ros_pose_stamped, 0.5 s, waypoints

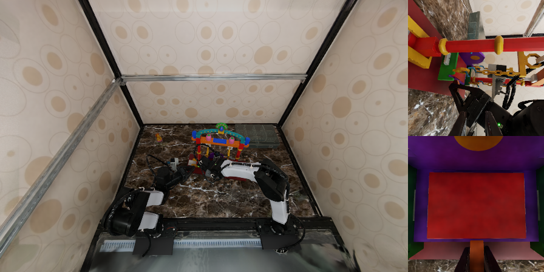R 303 -9 50, 49 -9 -87, -18 -98 0, 12. L 276 127 133, 59 -79 -19, 5 -20 98, 18. Camera -126 71 897, 65 -2 -76, -2 -100 0
right_pose: {position: {x: 0.3034, y: -0.0088, z: 0.0499}, orientation: {x: 0.962, y: -0.087, z: 0.258, w: 0.022}}
right_gripper: {position: 0.0119}
left_pose: {position: {x: 0.2758, y: 0.1268, z: 0.1332}, orientation: {x: 0.743, y: 0.212, z: 0.224, w: 0.594}}
left_gripper: {position: 0.0178}

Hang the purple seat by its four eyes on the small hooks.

right_pose: {position: {x: 0.3010, y: -0.0099, z: 0.0499}, orientation: {x: 0.963, y: -0.088, z: 0.255, w: 0.021}}
right_gripper: {position: 0.0300}
left_pose: {position: {x: 0.2756, y: 0.1269, z: 0.1329}, orientation: {x: 0.742, y: 0.213, z: 0.224, w: 0.595}}
left_gripper: {position: 0.0187}
